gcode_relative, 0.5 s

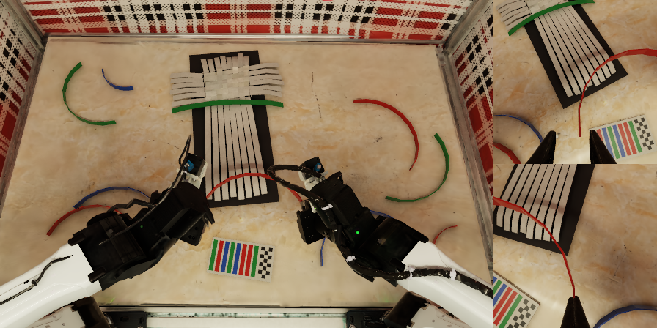R 229 -120 112, 53 30 -79, 38 -92 -9, 1. L 221 101 166, 59 -24 -77, -39 -92 -1, 31. Camera -2 8 859, 40 -1 -92, -1 -100 1

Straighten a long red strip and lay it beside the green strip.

T1 G91 G1 X-8.4 Y9.1 Z-0.1 A0.1 B-0.1 C0.6 S0.0
